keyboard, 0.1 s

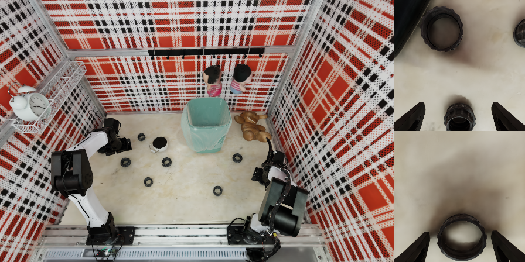R 332 874 375, 11 96 25, 91 0 -41, 80. L -435 828 538, -10 96 27, 95 1 31, 80. Camera 890, -1 78 63, 100 2 0

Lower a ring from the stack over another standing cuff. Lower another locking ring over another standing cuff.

L> a5 w9 q4
